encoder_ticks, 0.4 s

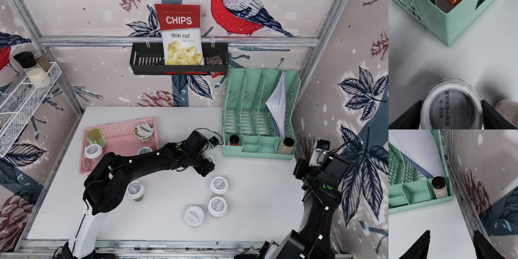R joints -39 65 43 -15 -16 -12, 301 -478 186, 77 -24 -59, -30 -95 -1, 54. L joints -46 127 96 -22 4 5, 377 -116 66, 35 -48 -81, -80 -60 1, 72. Camera -110 -65 877, 64 0 -77, 1 -100 0
1609,2791,2539,1879,1865,1909,54,1519,3496,3141,1800,2099,2101,72

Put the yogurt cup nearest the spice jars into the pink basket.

1609,2791,2539,1879,1865,1909,54,1511,3465,3172,1705,2051,2038,68
